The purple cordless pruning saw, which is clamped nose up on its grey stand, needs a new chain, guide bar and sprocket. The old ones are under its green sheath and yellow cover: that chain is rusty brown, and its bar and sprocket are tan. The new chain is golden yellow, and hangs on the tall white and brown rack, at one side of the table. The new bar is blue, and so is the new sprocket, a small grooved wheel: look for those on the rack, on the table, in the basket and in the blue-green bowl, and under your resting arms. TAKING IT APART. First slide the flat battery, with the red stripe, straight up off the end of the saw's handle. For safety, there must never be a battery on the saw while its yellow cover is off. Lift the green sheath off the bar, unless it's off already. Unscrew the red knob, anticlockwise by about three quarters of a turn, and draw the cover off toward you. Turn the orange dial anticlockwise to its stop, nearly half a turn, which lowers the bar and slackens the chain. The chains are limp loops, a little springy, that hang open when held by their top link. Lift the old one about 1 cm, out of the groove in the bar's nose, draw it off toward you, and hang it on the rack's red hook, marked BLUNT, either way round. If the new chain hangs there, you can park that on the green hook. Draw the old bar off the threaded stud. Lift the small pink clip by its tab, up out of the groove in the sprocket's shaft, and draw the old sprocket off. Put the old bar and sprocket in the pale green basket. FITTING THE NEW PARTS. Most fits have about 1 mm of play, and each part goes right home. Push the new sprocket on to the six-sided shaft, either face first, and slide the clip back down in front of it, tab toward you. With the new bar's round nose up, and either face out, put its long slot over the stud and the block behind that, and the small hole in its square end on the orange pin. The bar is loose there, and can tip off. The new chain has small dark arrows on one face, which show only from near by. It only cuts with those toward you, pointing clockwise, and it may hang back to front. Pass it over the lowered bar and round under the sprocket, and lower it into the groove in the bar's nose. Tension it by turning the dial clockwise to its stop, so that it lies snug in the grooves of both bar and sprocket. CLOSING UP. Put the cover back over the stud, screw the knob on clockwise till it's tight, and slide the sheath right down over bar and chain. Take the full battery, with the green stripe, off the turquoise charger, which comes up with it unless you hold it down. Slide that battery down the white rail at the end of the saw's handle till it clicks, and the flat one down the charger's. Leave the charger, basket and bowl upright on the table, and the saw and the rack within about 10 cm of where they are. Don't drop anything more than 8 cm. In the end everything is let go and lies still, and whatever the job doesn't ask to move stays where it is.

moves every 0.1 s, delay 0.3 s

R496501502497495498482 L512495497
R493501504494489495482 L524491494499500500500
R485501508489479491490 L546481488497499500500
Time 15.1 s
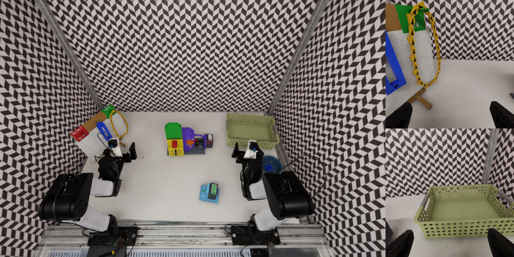C551 R569687373514508599599502486094 L413687373495510599600497505093

R479497513486471487500 L559474484496497500500
R471499516482464485500 L563474483492495500500
R465506515478459484500 L559477486490492501500
R462514512475458484500 L554482489486489502500
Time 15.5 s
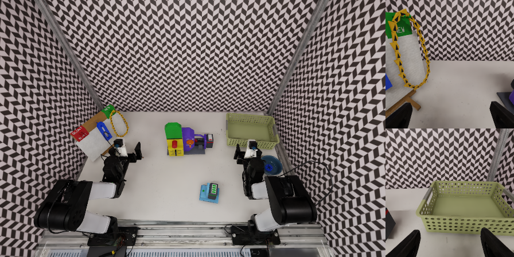C551 R568688374505515599600497495077 L425683371500510600600497500093

R461518509474457484500 L554486489484489504500
R459519509473457485500 L553485490483489505500
R459523509472457486500 L555487490482490506500
R458522509472457487500 L546496497483491507500
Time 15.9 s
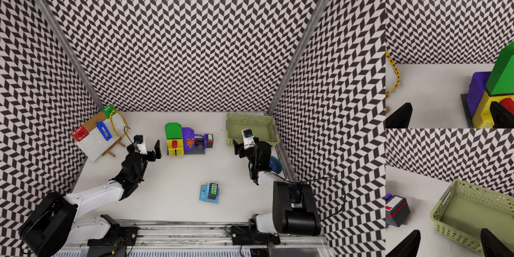C551 R563684380480529594596484525077 L449672367504513599600495496093

R456521507473457488500 L537502503485492507500
R453522501475455489500 L514509503489493507500
R452522494477454489500 L501510500492494506500
R457524484478454490500 L494507496496496505500
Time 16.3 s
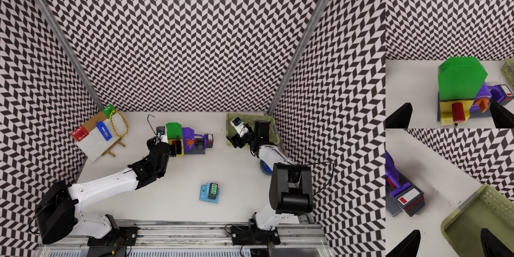C551 R553686391453555569572480566077 L475662366502526596600495499093

R461524477479454490500 L496500497498497503500
R464527470480458491500 L499497499
R466529466481462492500 L499496500
R476523464483474495500 L500496500
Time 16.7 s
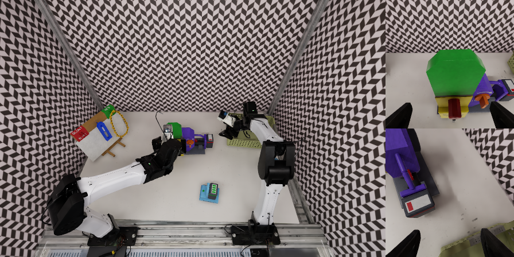C551 R542689399441570540541483590077 L477665367497534594600500504093

R487514468487484498500
R497506474490493499500
R500501483493496500500
R500500488495498500500
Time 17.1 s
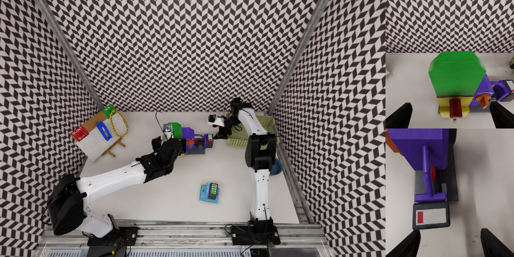C551 R532697397439579507502492600077 L476664367495534594600501505093

R500500490495499500500
R500500493496499500500
R500500495
R500500498
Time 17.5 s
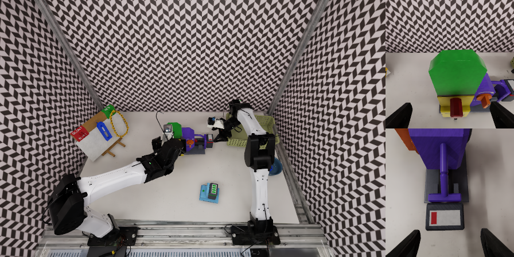C551 R532698393440580502498497600077 L476664367494535594600502506093

R500502499
R500503500
R499502501
R499502501
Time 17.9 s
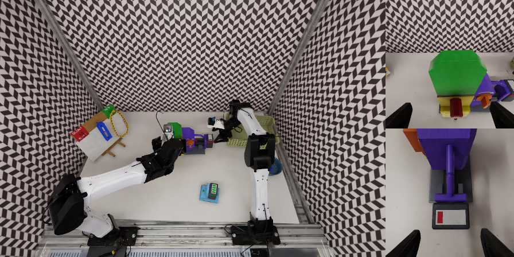C551 R532697391440580499497499600077 L476664367494535594600502506093

hold
hold
hold
R497505502501501499500 L503501509
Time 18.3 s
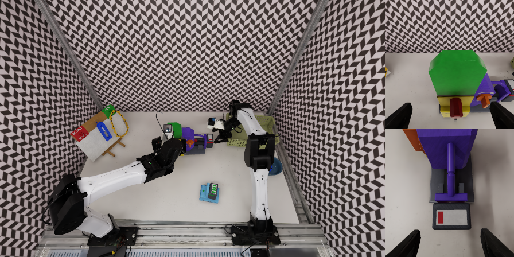C551 R532698391440580498497500600077 L476664367494535594600502506093

R493511502501502498500 L506502517501500499500
R490516501 L507504523
R487517499 L507505524501500498500
R490509500 L503502518
R491508501 L502500515
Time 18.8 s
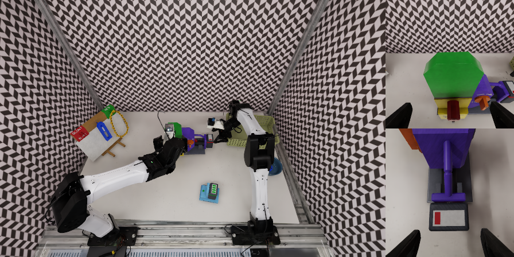C551 R531699392440580499498499600077 L478665369494534594600501506093

R492508501 L501499512
R493508500 L500499511
R494505499 L500501511
R496503498 L500502511
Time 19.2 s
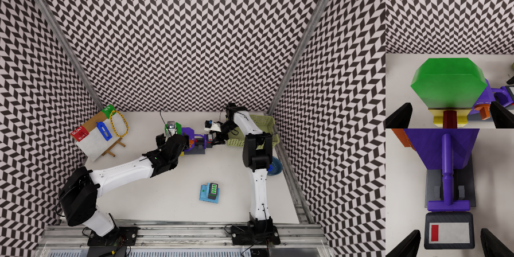C551 R528703392440580499498500600077 L479667374494534594600501507093

R498502498 L500502512
R498501497 L500502512
R498501497 L500502512
R499501497 L500501512
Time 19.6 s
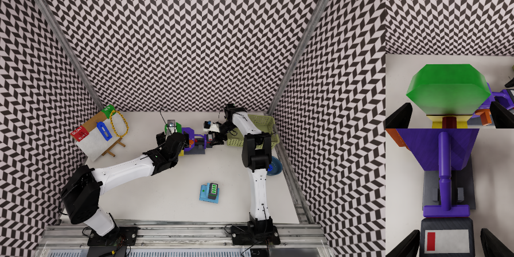C551 R527705392440580500498499600077 L479667376494534594600500507093

R499500497 L500501510
R499497499 L500500507
R499495500 L500499505
R500494501 L500499504
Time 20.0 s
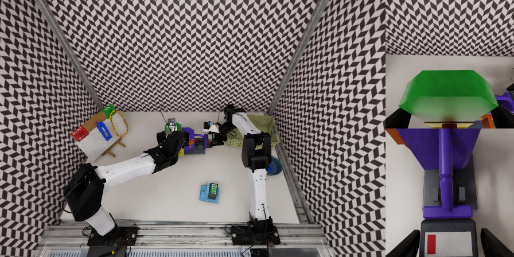C551 R527706392441581499499500600077 L479668379494534594600500507093

R500494501 L500499504
R500494501 L500499504
R500494501 L499499503
R500494501
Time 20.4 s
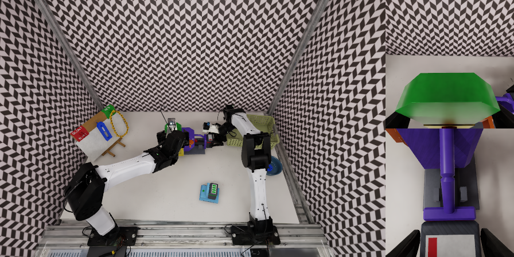C551 R527707391442581499499500600077 L479668380494534594600500506093

R500495501
R500496501
R500498500
hold
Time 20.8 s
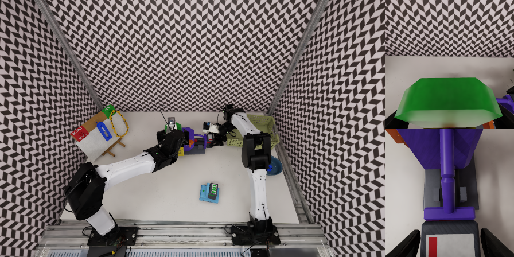C551 R527706391442581499499500600077 L479668380495534594600500506093

hold
R500500500500500500466 L500501500500500500479
R500500500500500500466 L500501500500500501479
R500500500500500500482 L500501500500500501488
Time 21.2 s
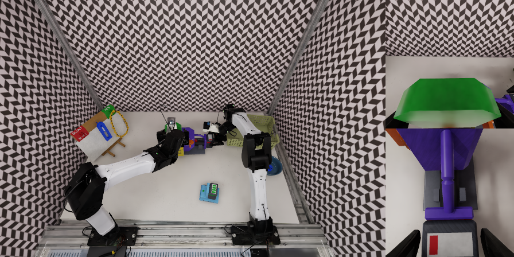C551 R527705392442581500499499600077 L479668380495534594600500505093

R500500500500500500490 L500501500500500500493
R500500500500500500490 L500501500500500500493
R500500500500500500490 L500501500500500500493
hold
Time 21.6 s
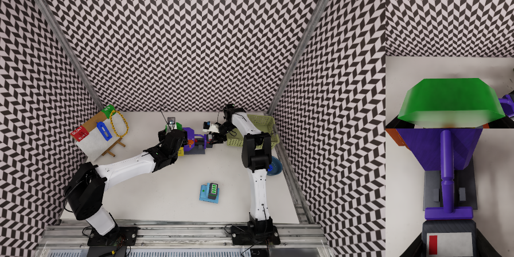C551 R527705392442581500499499600054 L479668381495534594600500505080

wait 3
R500495500
R500489500
R500484500 L500494499
R500479501 L500487499
R500469501 L500476500
R500463501 L500465500
R500461500 L499453499
R500461499 L498448497
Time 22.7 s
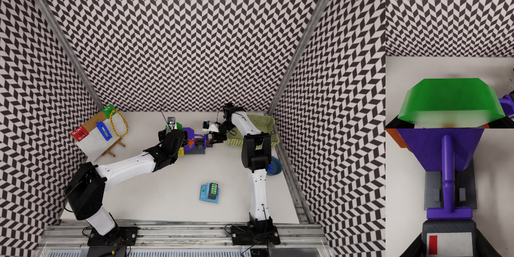C551 R527703392443582500498499600054 L479668381495534594600500505080

R500474499499500503490 L497445496
R500490498497500503490 L496446496
R501505495494500502490 L495451495503499498490
R500507496495500503490 L494460495503499498490
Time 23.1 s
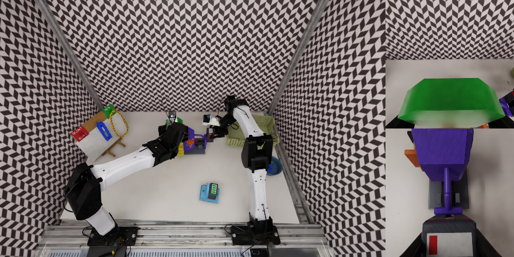C551 R526690393443582503498495600054 L480659382495536593600502505080

R500506500496500503490 L494464494503499498490
R499506501497500503490 L493467495503499498490
R498506501497500503490 L494467494503499498490
R499508501498500502490 L494470494502499498490
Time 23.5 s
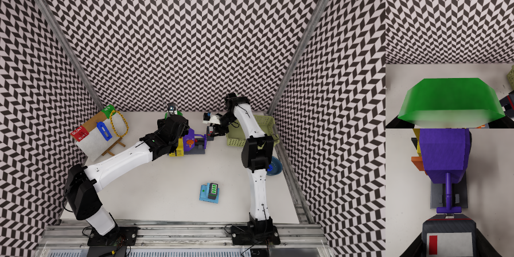C551 R527687392443582502498497600054 L481650382495536593600502505080

R500508501 L494473494502499499504
R501505501 L493475495502499499490
R500505501 L493477495501499499493
R500505500 L494477495501499499493
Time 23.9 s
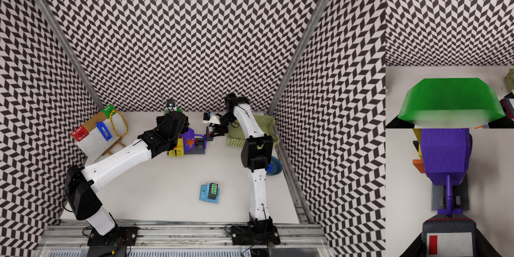C551 R526688391442581501498498600054 L481645382495535594600501505080

R500505500 L495479495502499499493
R500505499 L496484495
R500504499 L495489495
R501503500 L495489495
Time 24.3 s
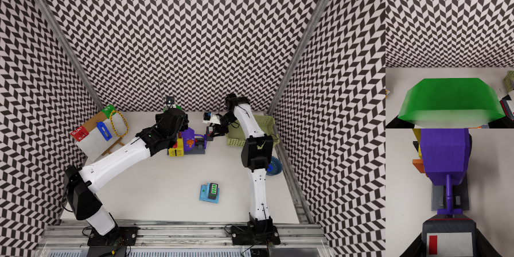C551 R526688392441581500499499600054 L480641382495535594600501505080

R500502500 L494489495
L494489496
L494489496
L495488496
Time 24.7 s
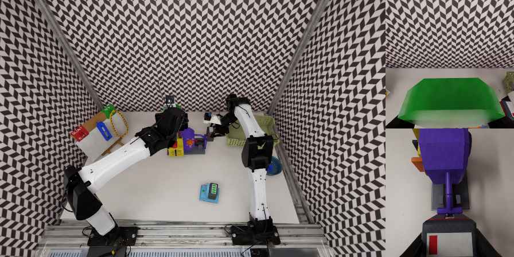C551 R527688392441580500499499600054 L480640382495535594600501505080

L496488497
L496489498
L498494499
hold
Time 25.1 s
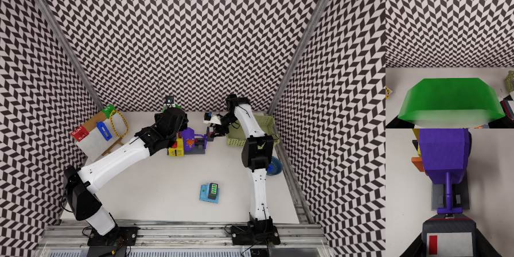C551 R527688392441580500499499600054 L479640381494535594600502506080

L501503501
L502503501
L502503501
L502503501
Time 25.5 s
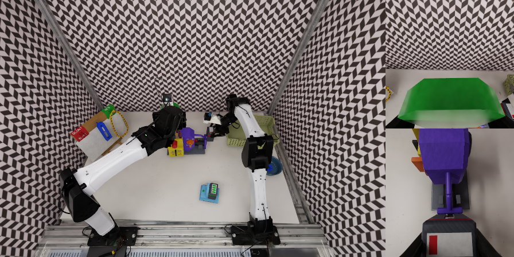C551 R527688392441581500499499600054 L478637381494533594600500506080

L501503501
R500496499 L501503501
R500492500 L501503501
R500491500 L502503501
R500491500 L502503501
R500491500 L502503501
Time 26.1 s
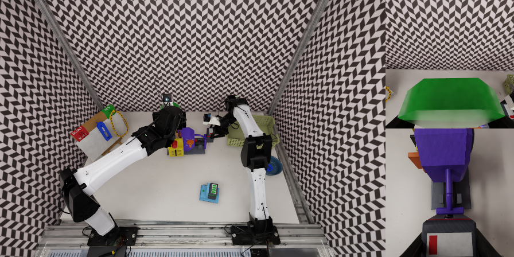C551 R527691392442582499499500600054 L478637381494533594600500506080

R500492500 L501503501
R500492500 L501503501
R500492500 L502503501
R500492500 L502503500
R505497491 L495502511498503500490
R509502482 L488501521498506500490
R514507472 L480504528497511500490
R516510474503500502490 L474506532498515500490
R519515475503501502490 L477509530498519500490
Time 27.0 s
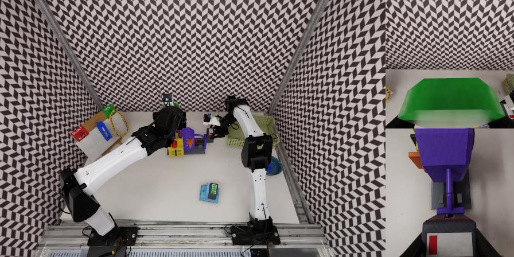C551 R527691390442582498499501600054 L478637382495534594600500505080

R515513485504500502490 L488508518499518500490
R513513484504500503490 L492508510501520498490
R513512482505499503490 L490511507503521497490
R515514475504500503490 L486517506503522497490
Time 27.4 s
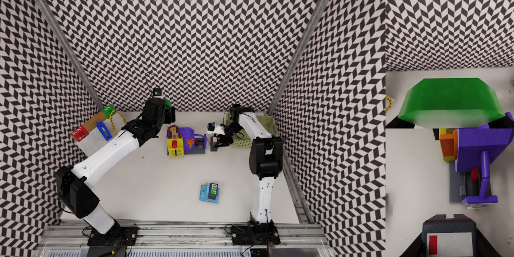C551 R532695378442582497499503600054 L466642393501540592600501498080

R513510480503500503490 L487507506505518497490
R510511486504500503490 L490504505507518496490
R508514488503499502490 L494505503508520496490
R509519484 L492513501507521496490
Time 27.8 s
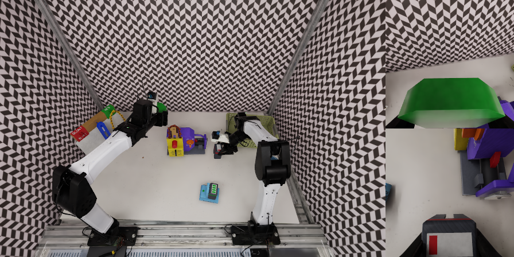C551 R537699369441581498499502600054 L458653397514545588599500484080

R508516488 L493508501507518497490
R505513494 L494509502508517497490
R503510500502500502490 L498514503509518497490
R501511501 L496526503507519497490
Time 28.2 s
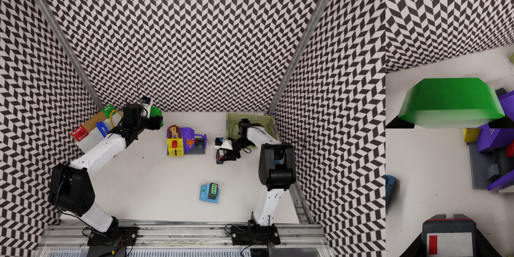C551 R540704364441581499499500600054 L451662399527545585596498471080

R501510500 L498526503505517498490
R501507500 L497528504505516498490
R501505499 L500527504506516498490
R500505499 L499531504507517498490
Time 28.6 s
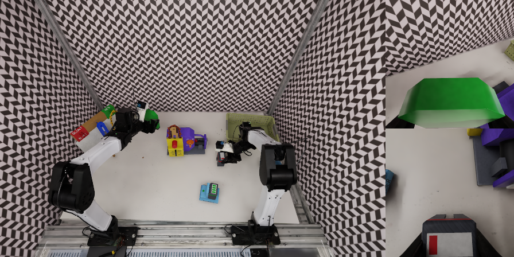C551 R541707363441580500499499600054 L447667400537541583592497461080

R500505498 L499527503506514499504
R500505497 L499528503506514499500
R501504497 L501527504507515499490
R501504498 L500531505507515498490
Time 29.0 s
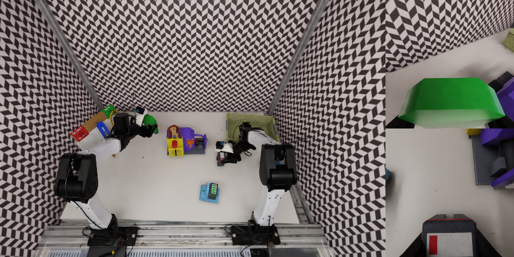C551 R541707364440580502498497600054 L443681403547541578587495450080

R500503499 L500528503506513499490
R499504499 L502524502506512499490
R499504499 L504516502507511499490
R500504499 L504513503507510498490
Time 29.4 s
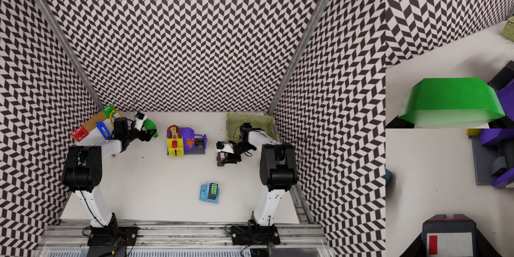C551 R541708363439580502499497600054 L441691405554540574582495443080

R500504499 L503511503506509498490
R500502499 L503506503506507499490
L503500503506507499490
L504498502506506499490
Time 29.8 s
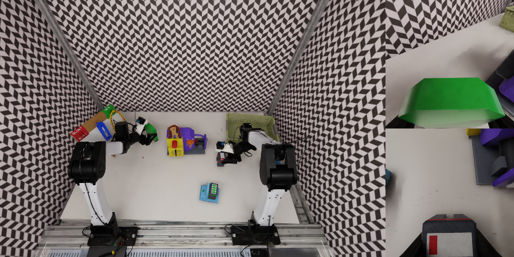C551 R541708363439579501499498600054 L440702406559539571578495438080

L503499502506505499490
L503503501505504499490
L502505500504504499490
L502506499503504498490
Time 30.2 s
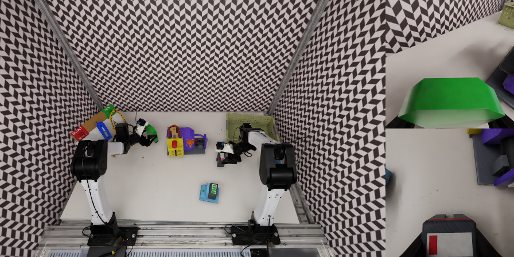C551 R541709363439579501499498600054 L440705407561538569576496435080

L502505498502503498490
L502505497501503499490
L502505496500503499490
L502505496499503499490
